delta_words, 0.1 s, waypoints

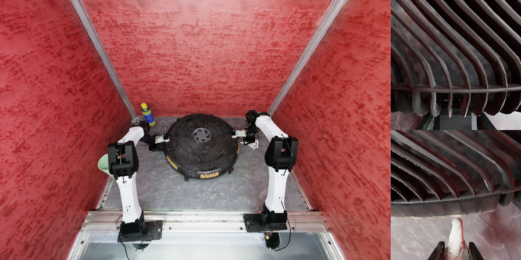R 351 726 489, 0 100 -1, 24 1 97, 20. L -228 770 472, 49 87 8, 18 -1 -98, 39. Camera 797, 1 77 63, 100 -1 0

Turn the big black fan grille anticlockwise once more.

R right 2 near 1 cw 1 close 20 L down 9 tipnear 1 close 4
